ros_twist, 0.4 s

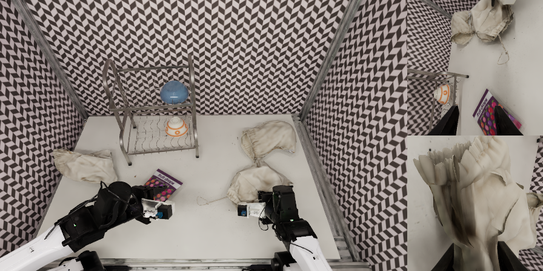R 235 -262 80, 68 17 -71, 72 3 69, 47. L 194 75 217, 56 -66 -50, -70 -7 -71, 40. Camera -112 -52 889, 63 0 -78, -1 -100 -1

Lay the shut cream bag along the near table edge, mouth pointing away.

right_twist: {linear: {x: -0.026, y: -0.005, z: 0.037}, angular: {x: -0.01, y: 0.00, z: -0.76}}
right_gripper: {position: 0.037}
left_twist: {linear: {x: 0.000, y: 0.000, z: 0.000}, angular: {x: 0.00, y: -0.01, z: 0.00}}
left_gripper: {position: 0.040}
